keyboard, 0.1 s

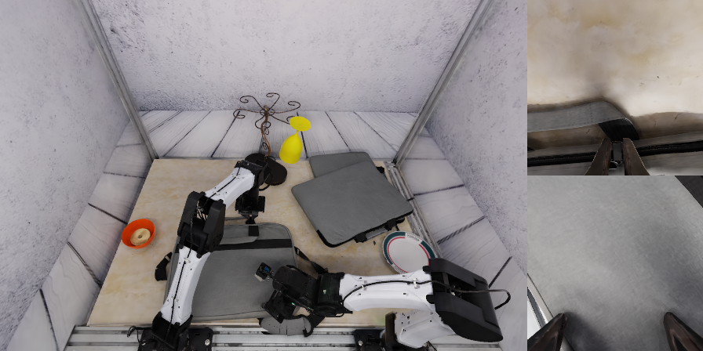R 34 812 251, -51 81 30, 51 1 86, 86. L -42 832 531, -1 100 -3, 100 1 -6, 9. Camera 876, 1 75 66, 100 -1 0

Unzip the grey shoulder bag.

R> r1 x1 L> a12 w1 x9
